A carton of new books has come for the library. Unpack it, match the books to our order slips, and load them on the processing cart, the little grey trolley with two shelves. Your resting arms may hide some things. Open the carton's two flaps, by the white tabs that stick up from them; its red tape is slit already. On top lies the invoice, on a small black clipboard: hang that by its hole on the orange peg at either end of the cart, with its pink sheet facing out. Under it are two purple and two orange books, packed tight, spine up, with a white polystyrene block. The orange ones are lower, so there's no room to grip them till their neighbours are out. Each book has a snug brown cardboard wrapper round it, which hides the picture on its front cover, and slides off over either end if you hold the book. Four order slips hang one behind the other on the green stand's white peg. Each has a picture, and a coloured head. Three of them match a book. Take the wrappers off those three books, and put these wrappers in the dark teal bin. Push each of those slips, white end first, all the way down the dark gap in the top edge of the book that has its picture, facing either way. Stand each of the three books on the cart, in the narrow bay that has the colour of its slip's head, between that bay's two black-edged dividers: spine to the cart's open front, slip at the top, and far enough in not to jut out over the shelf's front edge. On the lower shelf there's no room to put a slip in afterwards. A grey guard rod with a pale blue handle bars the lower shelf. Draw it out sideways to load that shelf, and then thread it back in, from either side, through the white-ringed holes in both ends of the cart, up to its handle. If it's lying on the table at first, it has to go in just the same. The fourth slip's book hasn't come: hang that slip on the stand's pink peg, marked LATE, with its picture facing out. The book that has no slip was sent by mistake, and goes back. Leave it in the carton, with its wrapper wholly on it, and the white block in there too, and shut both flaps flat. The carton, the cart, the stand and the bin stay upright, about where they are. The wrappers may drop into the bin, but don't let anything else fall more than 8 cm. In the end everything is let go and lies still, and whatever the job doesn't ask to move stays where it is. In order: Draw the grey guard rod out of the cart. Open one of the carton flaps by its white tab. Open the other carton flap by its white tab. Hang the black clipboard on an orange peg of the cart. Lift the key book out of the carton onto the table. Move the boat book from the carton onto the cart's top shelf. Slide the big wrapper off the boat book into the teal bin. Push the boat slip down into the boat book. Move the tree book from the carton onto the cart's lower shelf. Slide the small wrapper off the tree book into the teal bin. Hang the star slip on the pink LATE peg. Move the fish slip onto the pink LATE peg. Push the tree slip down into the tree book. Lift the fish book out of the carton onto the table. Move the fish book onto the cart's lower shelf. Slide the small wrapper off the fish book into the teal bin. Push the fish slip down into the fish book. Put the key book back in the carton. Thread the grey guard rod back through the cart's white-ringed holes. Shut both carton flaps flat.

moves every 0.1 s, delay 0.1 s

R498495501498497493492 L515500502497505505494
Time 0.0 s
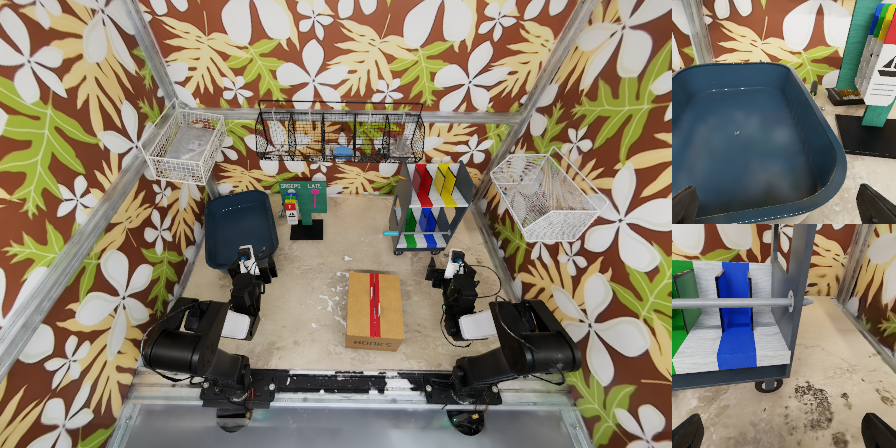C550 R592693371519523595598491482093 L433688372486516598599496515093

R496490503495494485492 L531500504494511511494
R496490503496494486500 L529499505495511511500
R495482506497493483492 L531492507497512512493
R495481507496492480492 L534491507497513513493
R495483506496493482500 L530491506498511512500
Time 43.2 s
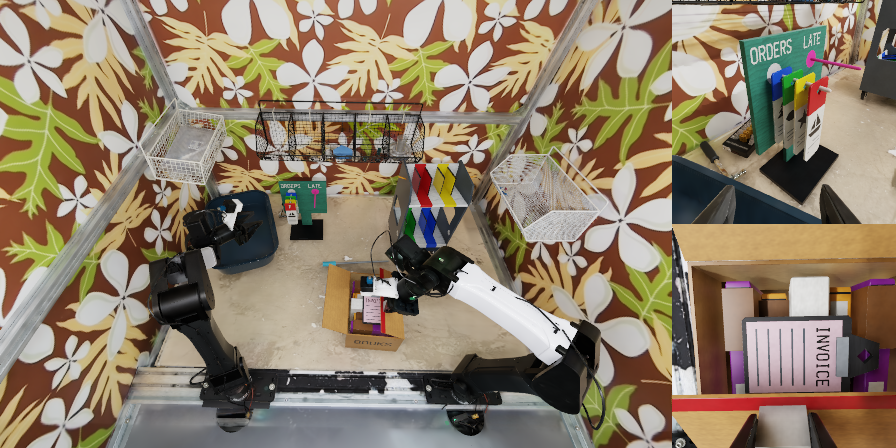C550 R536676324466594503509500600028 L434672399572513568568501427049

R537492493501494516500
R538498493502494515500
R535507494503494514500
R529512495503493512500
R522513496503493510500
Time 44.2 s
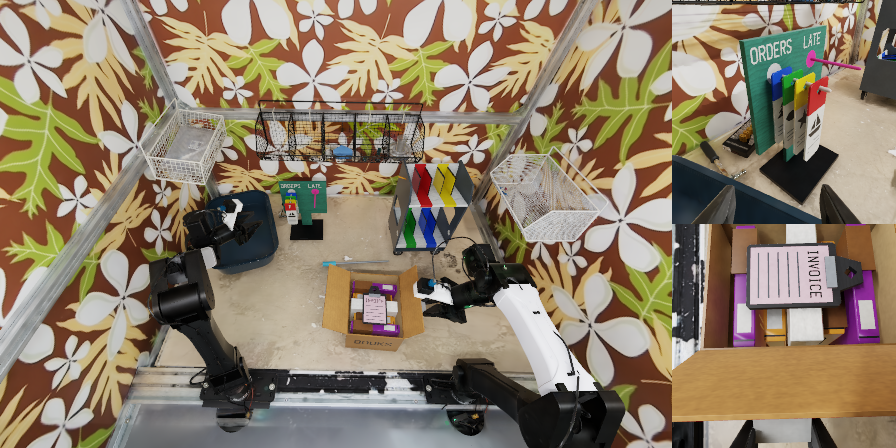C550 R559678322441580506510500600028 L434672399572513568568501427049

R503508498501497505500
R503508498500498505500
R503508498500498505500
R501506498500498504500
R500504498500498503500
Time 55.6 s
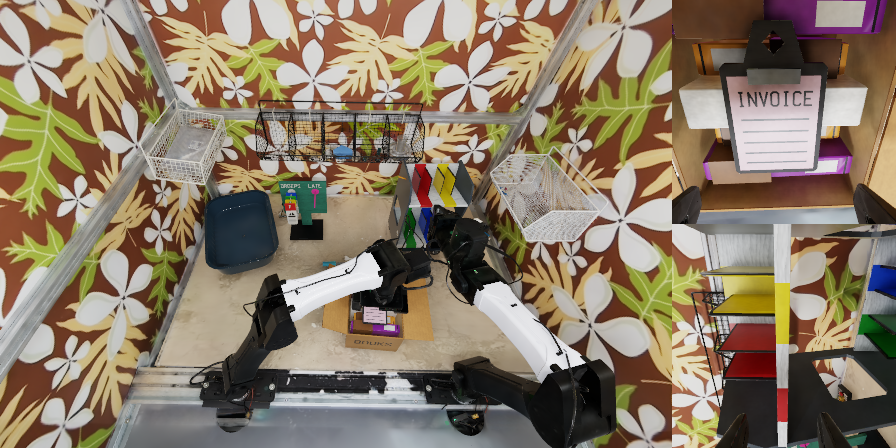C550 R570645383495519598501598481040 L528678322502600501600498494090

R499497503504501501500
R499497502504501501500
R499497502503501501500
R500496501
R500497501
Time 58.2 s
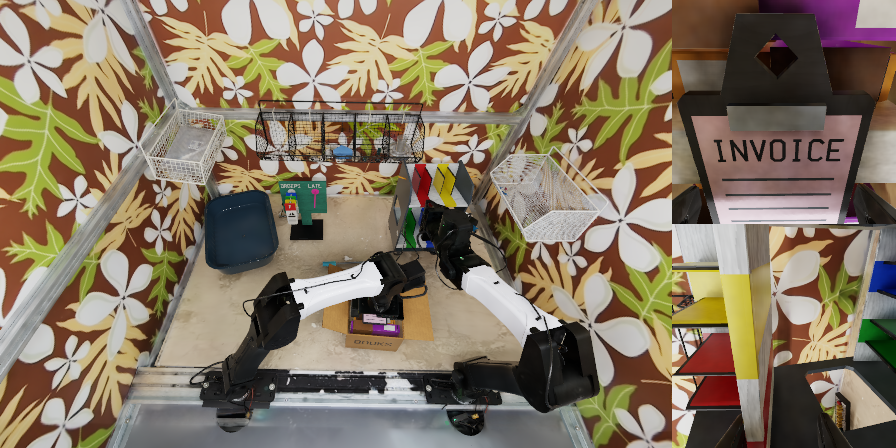C550 R568650392496522597500598478040 L527691323500600500600500494090

R502489503
R502489503
R502489503
R501491502
R501497501
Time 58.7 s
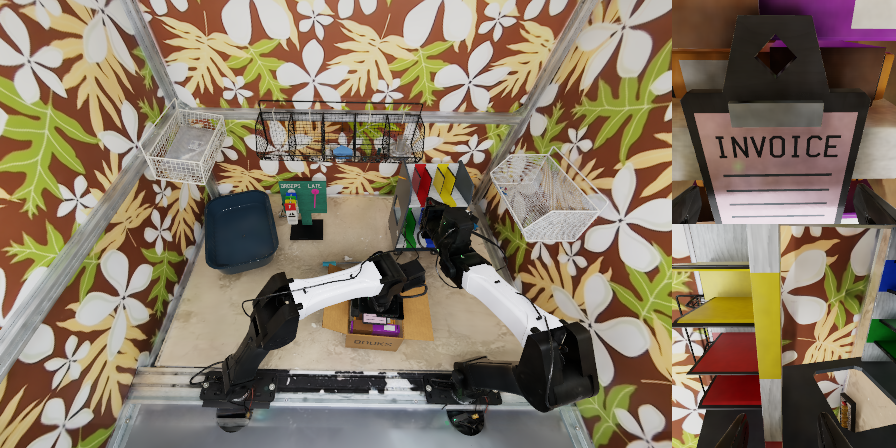C550 R568648393496520598500598480040 L527691323500600500600500494090

hold
hold
hold
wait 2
R500501500499500499495 L500500501500500501495
R500501500499500499495 L500500501500500501495
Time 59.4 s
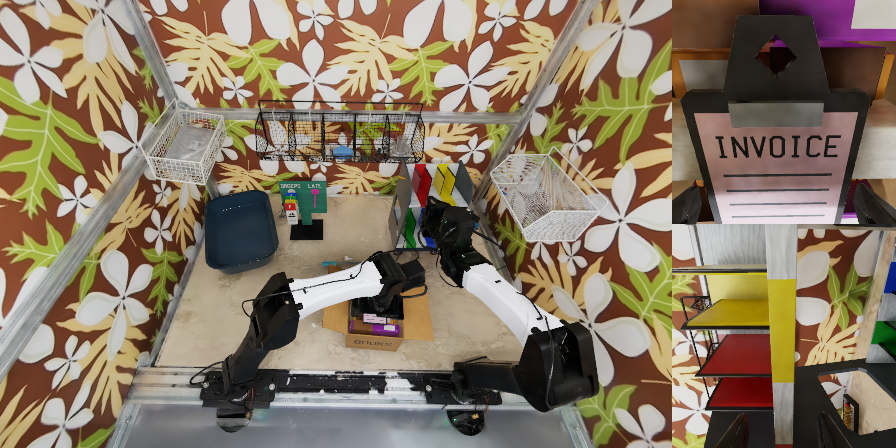C550 R568647393497520598500598480040 L527691323500600500600500494090

R500501500499500499492 L500500500500500501492
R500500500500500500492 L500501500499500501492
R500500500500500500492 L499502500499500501492
R500500500500500500492 L499502500499500501492
R500500500500500500492 L500503499499501501492
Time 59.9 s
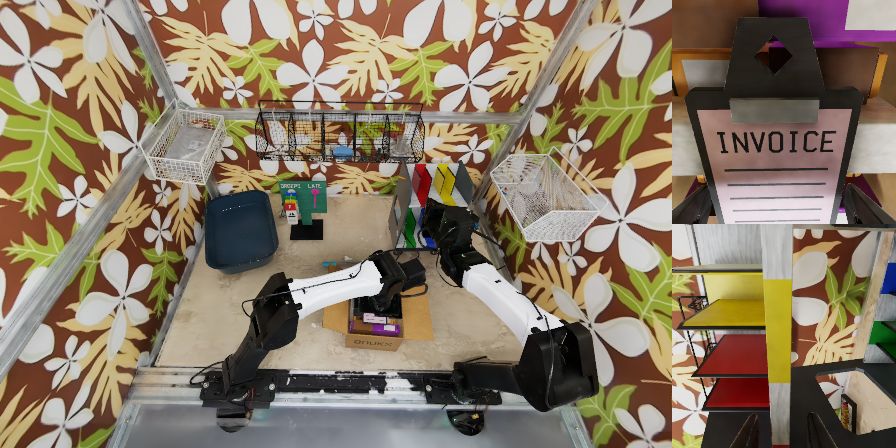C550 R568647393497521598500598479026 L527690323501600500600499494076

R500500500500500500492 L500503499499500501492
R500500500500500500492 L500503500500500501492
R500500500500500500492 L500504500500500501492
R500500500500500500493 L500504500500500501495
R500499500500500500494 L500504500500500501495
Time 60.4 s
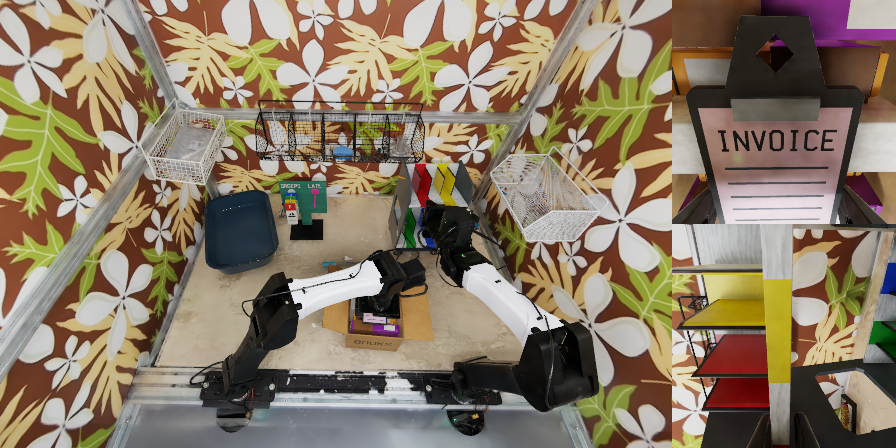C550 R568647393497521598500598479013 L527690323500600500600500494069

R500500500500500500495 L500504500500500501506
R500500500500500500495 L500503500
R500500500500500500495 L500503501
R500500500500500500495 L500503501
R500500500500500500506 L500503501
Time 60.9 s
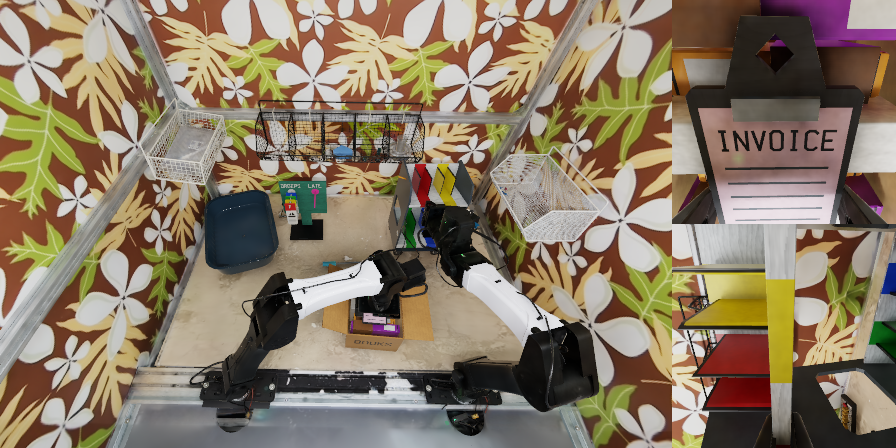C550 R568647393497521598501598479008 L527690323500600500600500494069

L500503500
L500503500
L500503500
L500503501
L500503501
L497490499
L495478498499500501500
L498466498500501499500
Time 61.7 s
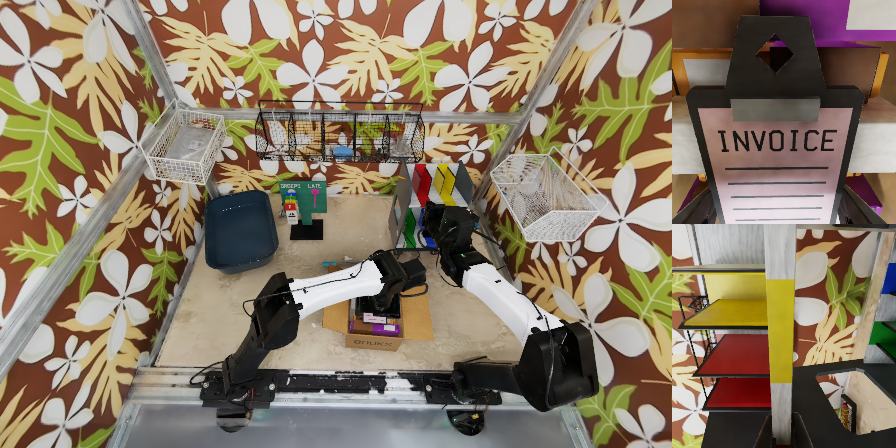C550 R568647393497521598501598479008 L527690323500600500600500494069

L501455499500501496500
L504459507501505488500
L505469516500508483500
L504477523500511478500
L507471531502512471500
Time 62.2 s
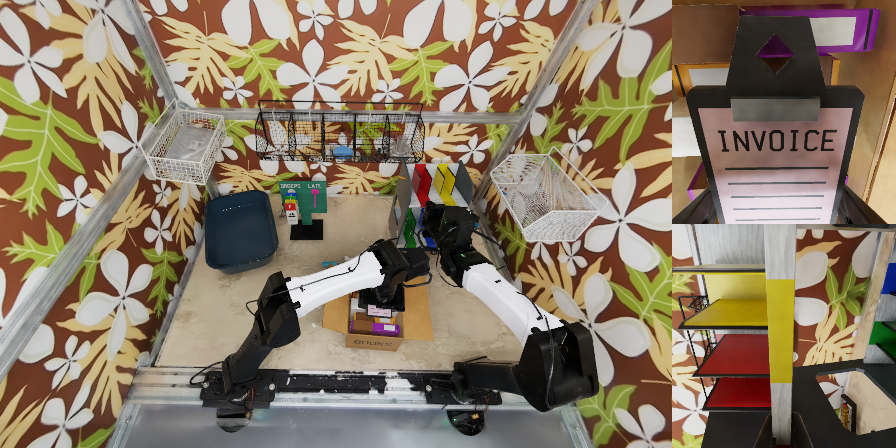C550 R568647393497521598501598479008 L530683326505600499599495491069

L511462532505513467500
L515457531508515465500
L518457530510516465500
L517460529512517466500
L516459530514517467500
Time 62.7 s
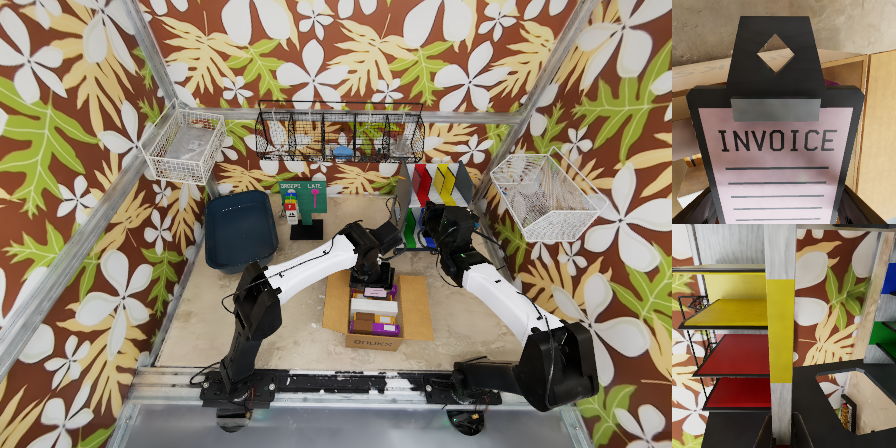C550 R568647393497521598501598479008 L529681338529596498594472482069

L515457530516517467500
L515453531519517467500
L515451531521517468500
L514449531523517469500
L514448532524517469500
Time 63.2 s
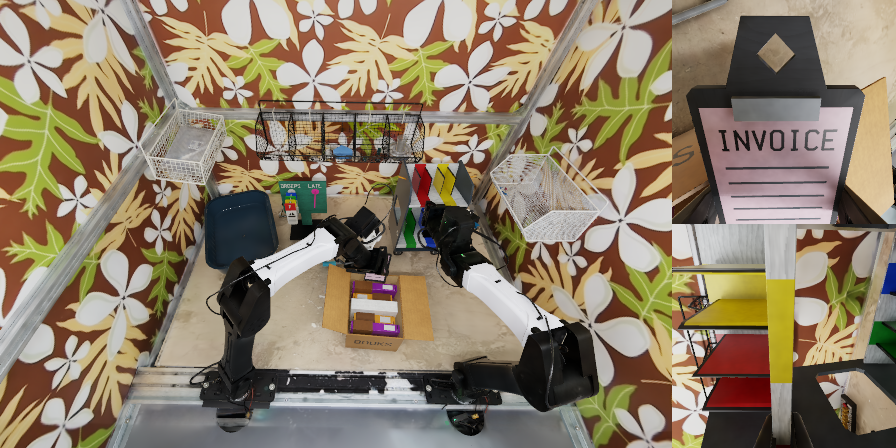C550 R568647393497521598501598479008 L530678352555584502578450463069

L512447531525517470500
L511446531527517471500
L511445531529517472500
L511446530530516473500
L511448531530516474500
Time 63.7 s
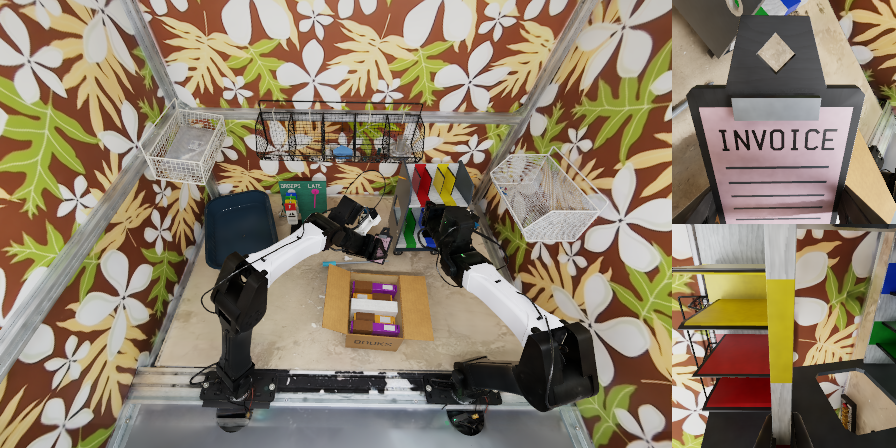C550 R568647393497521598501598479008 L532673365574567508559443443069

L510451531530516476500
L510455533531515478500
L510458533531515479500
L511455534532514480500
L511448535534514480500
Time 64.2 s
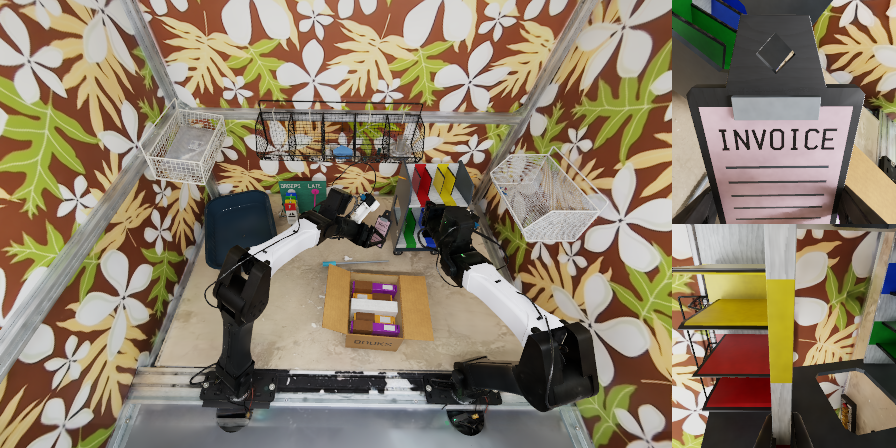C550 R568647393497521598501598479008 L533669378586550512540450423069

L511443536536514480500
L510442536537513481500
L510445534535512483500
L509449529532511485500
L507452522529510487500
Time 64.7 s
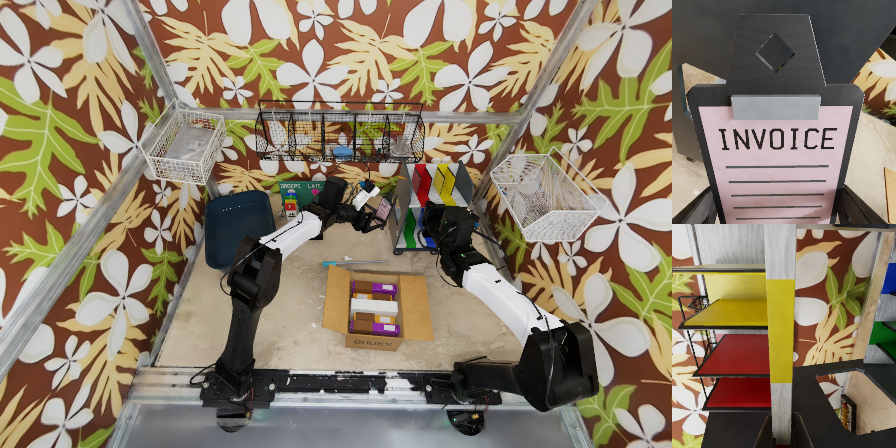C550 R568647393497521598501598479008 L536664394593534515526469408069

L505454516526509489500
L504456512523508490500
L503457510520507491500
L502460507518506492500
L501463506517505492500
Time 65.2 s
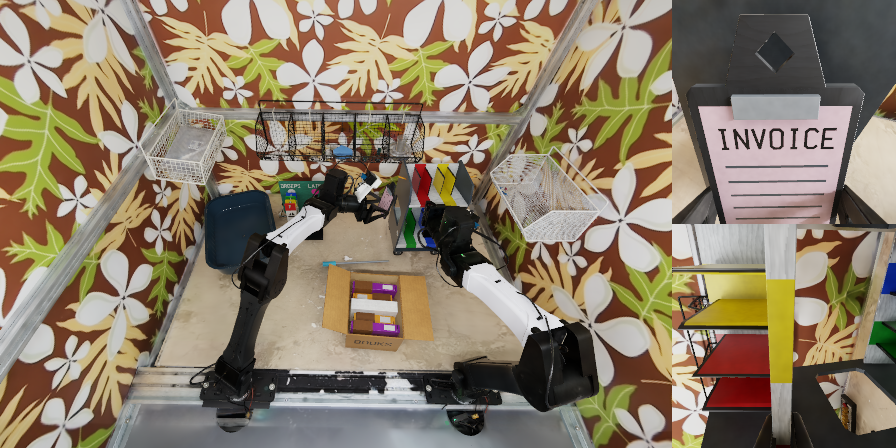C550 R568647393497521598501598479008 L539660402596525515519484403069

L500464505516505493500
L500464506516505493500
L500464506515505493500
L499465503513504493500
L498468499512504494500
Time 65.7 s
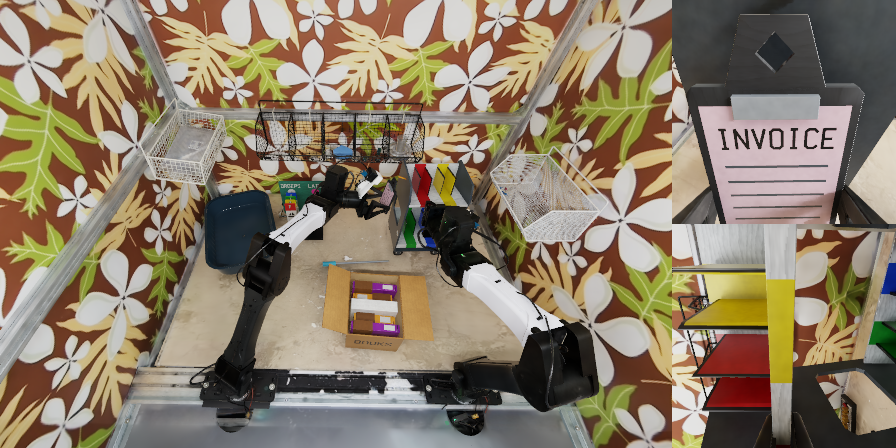C550 R568647393497521598501598479008 L540658405596522515517491402069

L498468497511504494500
L498468497511504494500
L498468497510504494500
L498468497510504494500
L498471498510503495500
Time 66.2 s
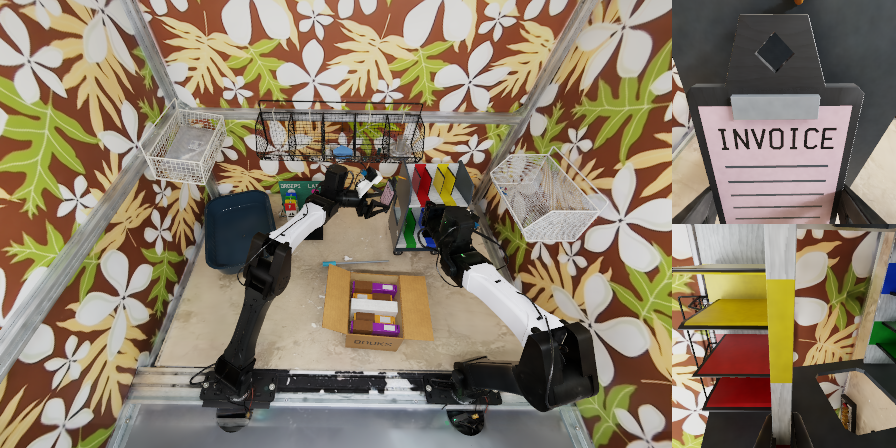C550 R568647393497521598501598479008 L540657406597521514516493401069

L498477498507502496500
L499484497505501498500
L499488497
L499490497
L499490498
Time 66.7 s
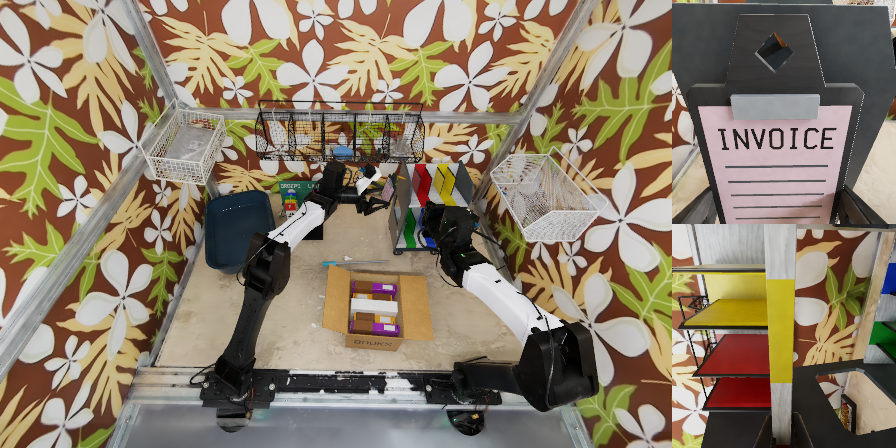C550 R568647393497521598501598479008 L540653406598516513513499401069

L499491498
L499490498
L499492498
L499494498
L500498499
L500502500
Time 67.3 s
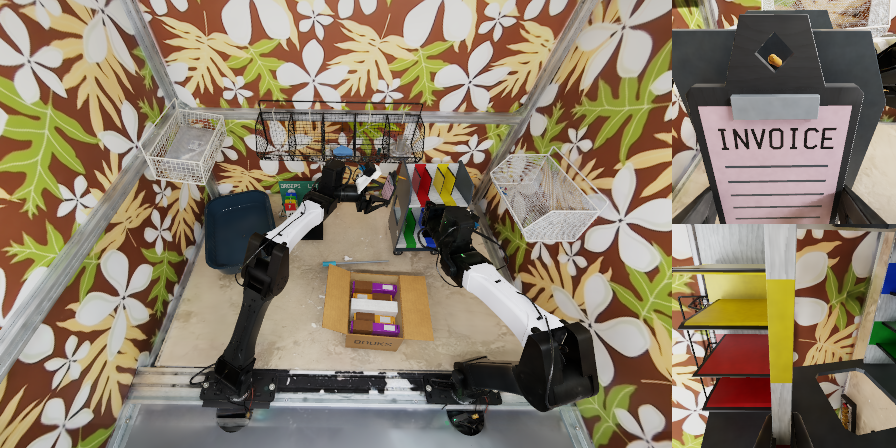C550 R568647393497521598501598479008 L539650405598515513513501401069

L501505501
L501505501
L501505501
L501505501
L501504501
L501504501
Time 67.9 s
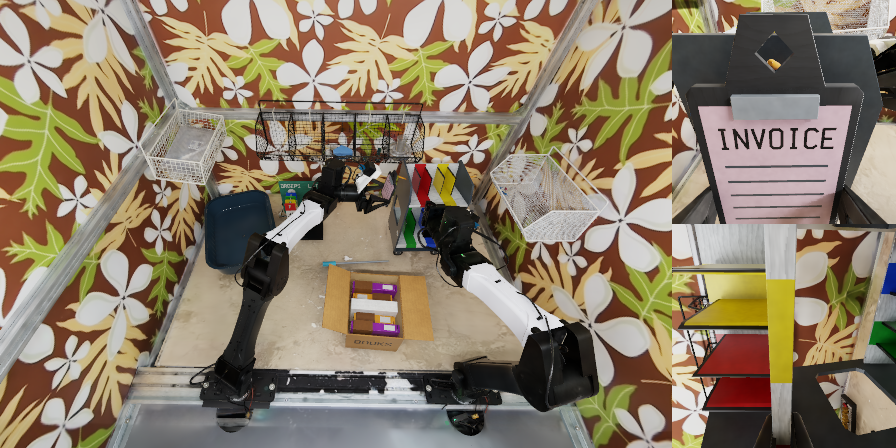C550 R568647393497521598501598479008 L539650405598515513513501401069

L501504501
L501503501
L502505502
L504506503
L505508503
L506511504
L505516505
L504517505497500501500
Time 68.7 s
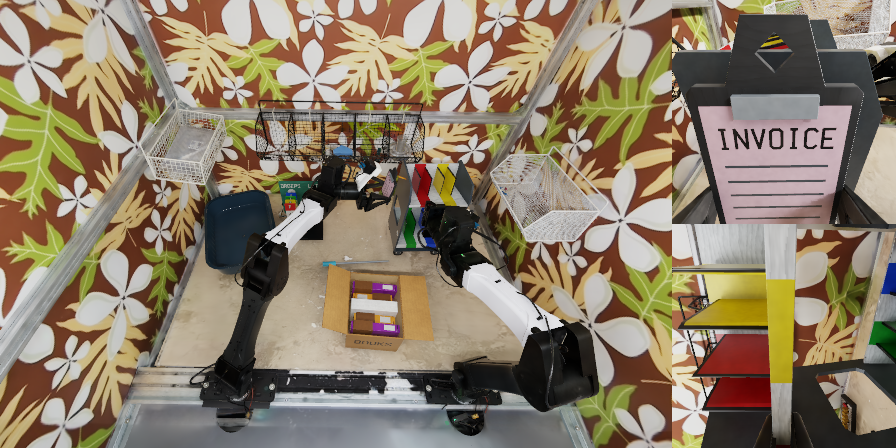C550 R568647393497521598501598479008 L539647406598514514514503401069

L504520505496500501500
L504522505496500501500
L504522504496500501500
L504522504496500501500
L503520504496500501500
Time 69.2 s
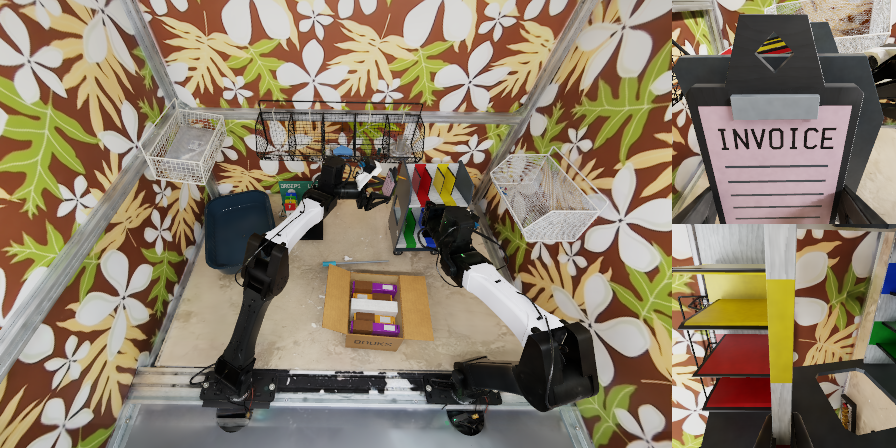C550 R568647393497521598501598479008 L540647406598514514514503401069

L502514502
L501506500
hold
hold
hold
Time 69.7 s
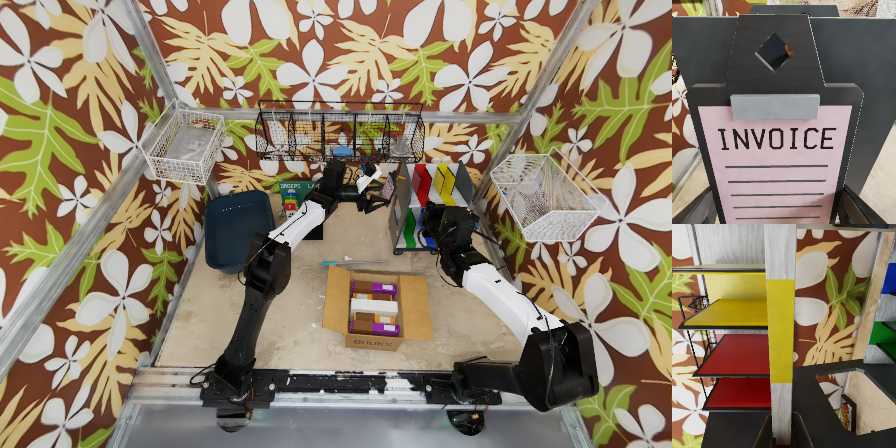C550 R568647393497521598501598479008 L540652407598515514514500401069

hold
L500498499
L500498499
L500498499
L500498499
L500497499
L500498499
L501496498
L502495497
L502495497
L501495498
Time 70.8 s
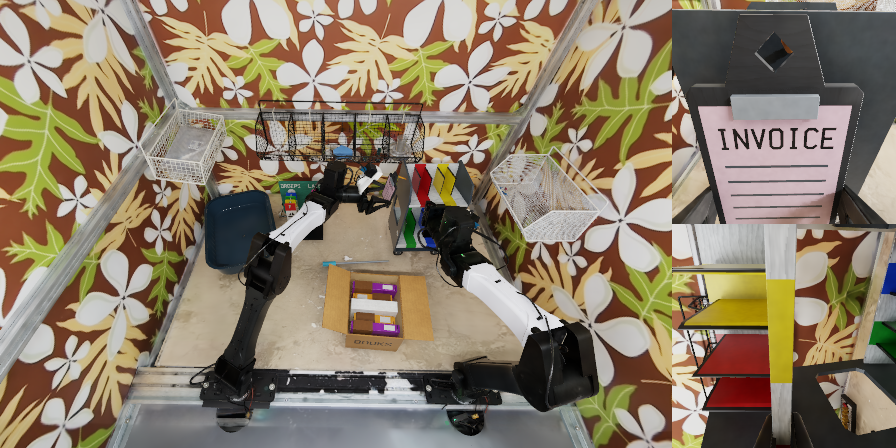C550 R568647393497521598501598479008 L541653406598516514514499401069

L499495499
L498495500
L498495500
L498495500
L498495500
L498495500
L499494500
L499494499
L499494499
L499494499
L499494499
L499495499
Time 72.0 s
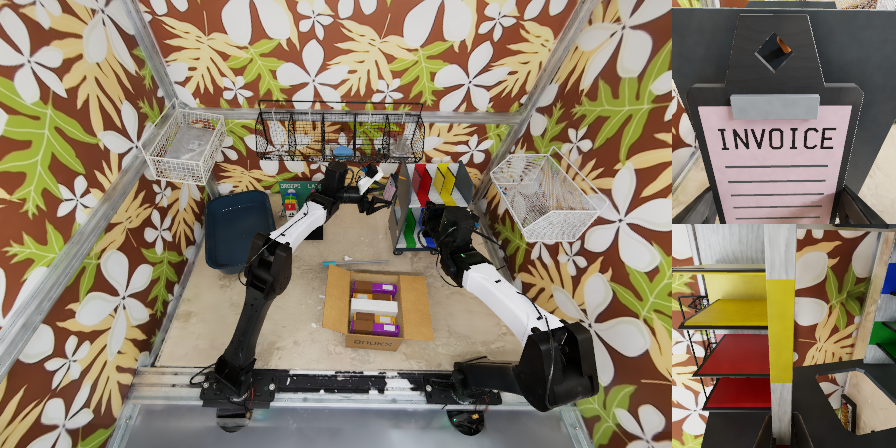C550 R568647393497521598501598479008 L541653406598516514514499401069

L499496499
L500498499
hold
hold
hold
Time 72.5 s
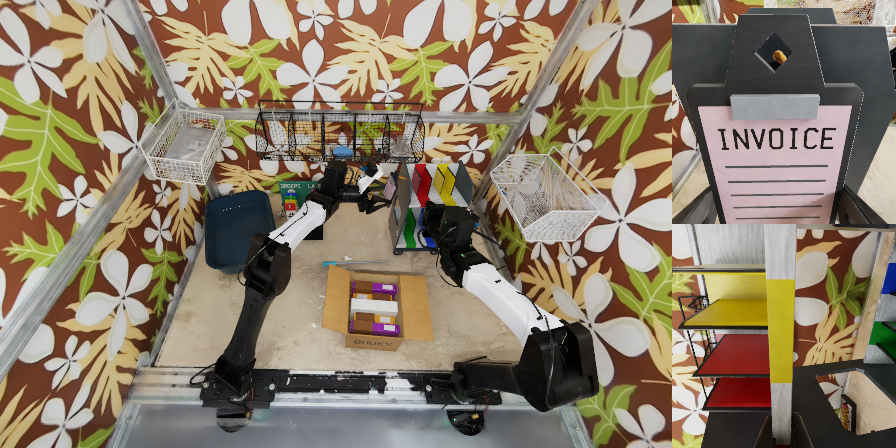C550 R568647393497521598501598479008 L541651406598515514514500401069

L502502501
L504503501501501500500
L506504501
L508504502
L510505502
L512508503501502500500
L513513504
L514520506500502501500
L513528506
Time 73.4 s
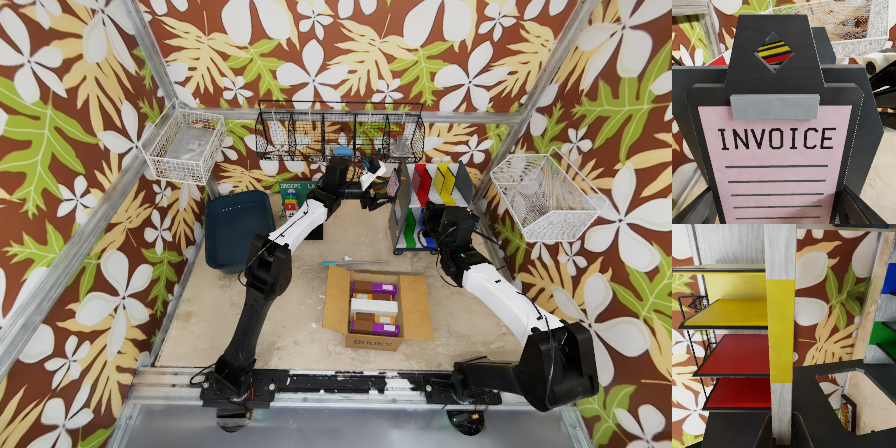C550 R568647393497521598501598479008 L543645405598512513513504401069

L513534507497502502500
L513534507497502502500
L512533507497502502500
L511533506497501502500
L511533505496501503500
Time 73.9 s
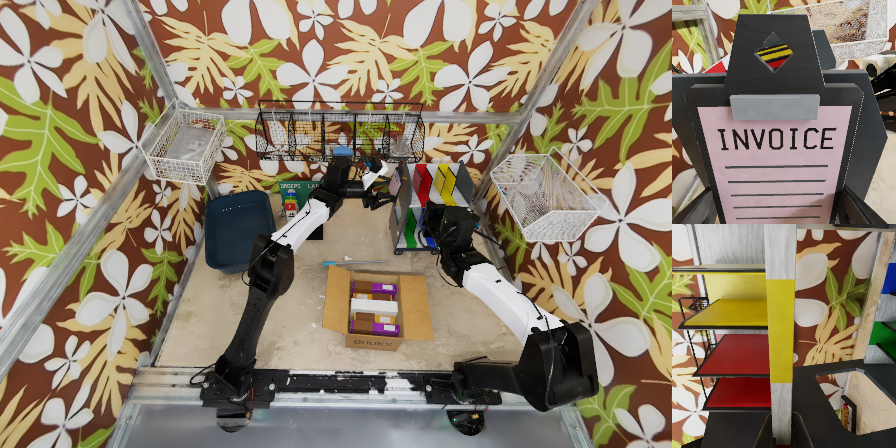C550 R569647393497521598501598479008 L544646406599512513512505401069

L511533504496501503500
L510532504496501503500
L510533504496501503500
L510532504496501503500
L509528502496501502500
L506516500
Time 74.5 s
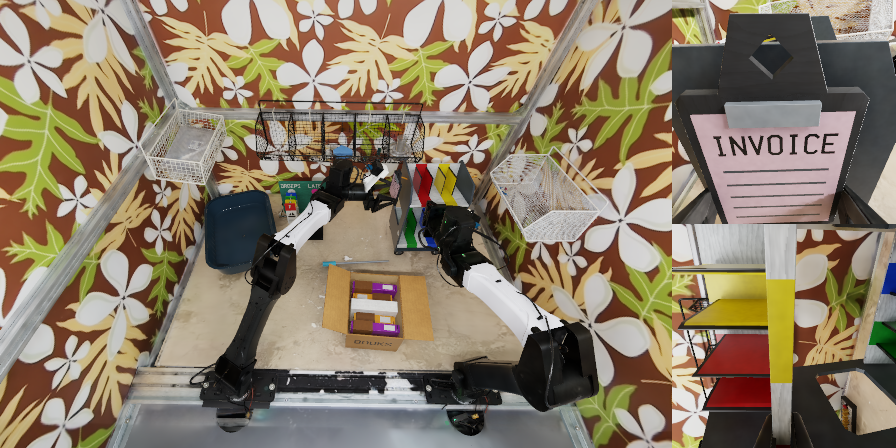C550 R569647393497521598501598479008 L545650407598513512512504401069

L501502499
L498502499
L498502499
L498502499
L498502499
L498502499
L498502499
L498502499
